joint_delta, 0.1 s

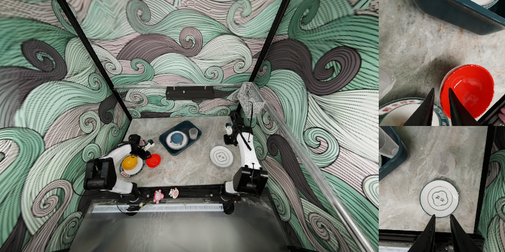R joints -11 81 78 -69 -5 -16, 298 -344 206, 32 3 -95, 9 -100 0, 28. L joints 2 85 48 -44 19 35, 269 256 62, 16 -33 -93, -59 -79 18, 28. Camera -135 -70 894, 65 0 -76, -1 -100 -1

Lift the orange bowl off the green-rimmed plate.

R500500500500500500501 L502499486505499499501
